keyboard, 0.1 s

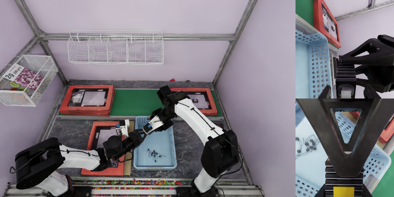R 40 703 384, -42 91 -3, -60 -25 76, 36. L -5 701 352, 77 10 63, 23 -96 -13, 45. Camera 873, 1 78 63, 100 -1 0

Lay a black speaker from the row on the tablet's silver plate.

R> x11
